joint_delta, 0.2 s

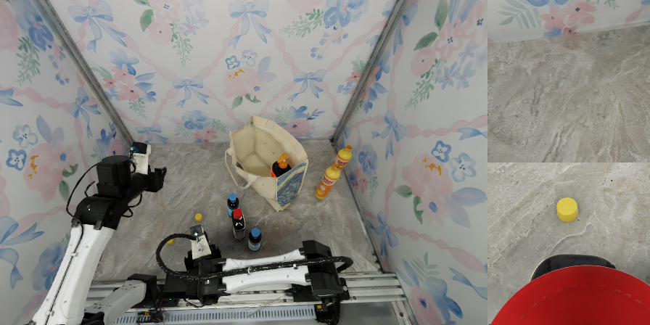R joints 92 107 92 -58 47 68, 113 101 201, 72 23 -66, 27 -96 -3, 35. L joints -7 62 74 -43 2 2, 328 254 344, 84 -15 -52, -18 -98 -1, 56. Camera -90 -32 918, 61 -1 -80, -3 -100 -1

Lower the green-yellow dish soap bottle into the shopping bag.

R464460560455531445465 L500500500500500500499
